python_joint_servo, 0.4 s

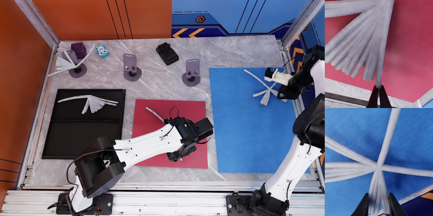R joints -23 136 117 -70 -4 -76, 432 -473 50, 5 7 -100, 81 -59 0, 30. L joints -61 120 90 -62 0 -84, 186 -35 46, -1 1 -100, 38 -93 -2, 4. Camera 18 4 863, 40 3 -92, 1 -100 -2
right.servo_j([-0.395, 2.367, 2.035, -1.230, -0.063, -1.328])
right.gripper.move(0.030)
left.servo_j([-1.064, 2.091, 1.573, -1.076, 0.005, -1.459])
left.gripper.move(0.004)

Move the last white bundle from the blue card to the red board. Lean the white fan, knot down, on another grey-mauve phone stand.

right.servo_j([-0.276, 2.153, 1.781, -1.174, -0.054, -1.215])
right.gripper.move(0.000)
left.servo_j([-1.018, 2.018, 1.635, -1.216, -0.084, -1.280])
left.gripper.move(0.000)
